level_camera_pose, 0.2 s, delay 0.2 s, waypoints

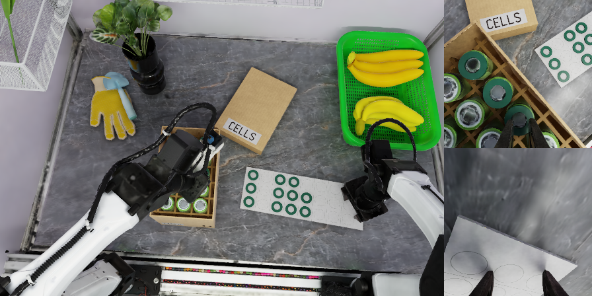R 358 883 152, -1 99 -11, 36 -9 -93, 50. L -49 730 205, 35 87 35, 71 0 -71, 17. Camera 901, 0 94 34, 100 0 0
R589721288499599489536491407050 L488683301535587535571500429017

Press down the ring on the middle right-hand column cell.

R590721288499599489535490407050 L487684301534588533571499429017
